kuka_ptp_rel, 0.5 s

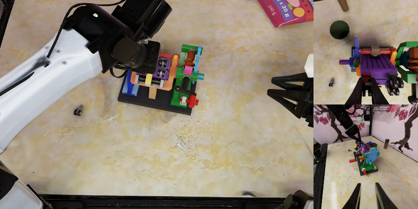R joints -22 67 52 -59 -72 -73, 249 -231 235, 44 85 -30, 89 -46 0, 29. L joints -41 102 97 -60 -12 -26, 344 56 199, 46 -11 -88, -21 -98 1, 16. Camera -2 12 712, 41 1 -91, 1 -100 -1

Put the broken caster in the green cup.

R: GRIP(29.5)
L: PTP_REL {A1 0.16, A2 0.12, A3 0.00, A4 -0.06, A5 0.15, A6 0.07}
L: GRIP(0.0)
